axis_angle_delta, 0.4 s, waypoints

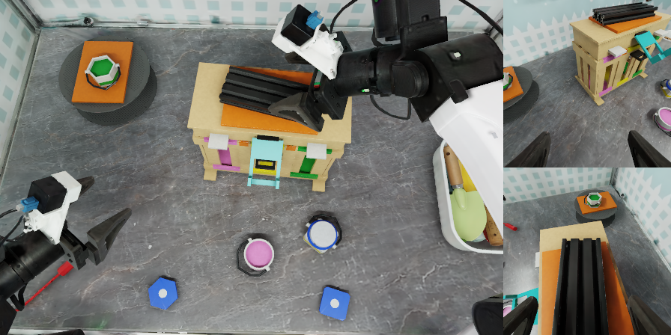R 417 -38 274, 22 79 -57, 96 -27 0, 88. L 245 233 207, 73 -55 -41, -60 -80 -1, 73. Camera 122 1 729, 33 2 -94, 3 -100 -1

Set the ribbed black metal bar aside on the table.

right position: 0.3 1.6 -2.0; rotation: 0.35 -0.87 0.35 0.9
left rotation: -0.88 -0.43 0.18 0.4; gripper: 7.4
